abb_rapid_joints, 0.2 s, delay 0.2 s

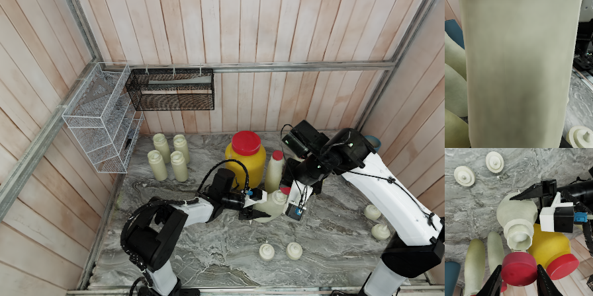R joints 46 100 124 -94 0 -117, 244 -58 308, 22 25 -94, 27 92 30, 38. L joints -30 96 45 20 59 37, 259 -15 145, -6 -96 -26, -98 11 -16, 46. Camera -139 101 911, 66 4 -75, 3 -100 -3
T_ROB_R: MoveAbsJ [46.1,100.5,124.2,-94.0,-0.1,-116.8], vmax, fine, tool0;
T_ROB_R: g_MoveTo 37.6;
T_ROB_L: MoveAbsJ [-30.1,96.5,44.8,20.5,59.5,37.2], vmax, fine, tool0;
T_ROB_L: g_MoveTo 45.8;

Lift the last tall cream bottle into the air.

T_ROB_R: MoveAbsJ [48.6,100.1,120.0,-92.4,0.5,-114.6], vmax, fine, tool0;
T_ROB_R: g_MoveTo 0.0;
T_ROB_L: MoveAbsJ [-30.1,96.5,44.8,20.2,59.5,37.2], vmax, fine, tool0;
T_ROB_L: g_MoveTo 0.0;
